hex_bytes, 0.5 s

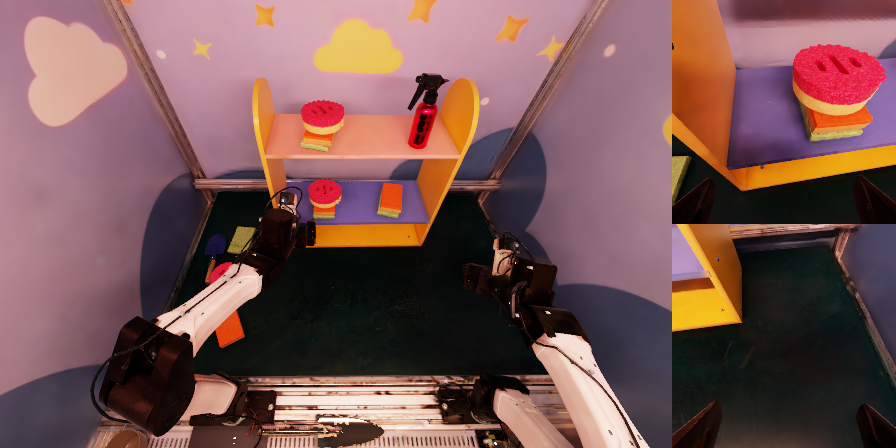R 406 623 345, 11 62 78, 99 0 -14, 97. L -113 587 482, 13 43 89, 99 -2 -13, 97. Camera 799, 1 78 63, 100 -1 0

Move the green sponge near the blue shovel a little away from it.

8008008008008008000316AB5857C68376CB7F5034
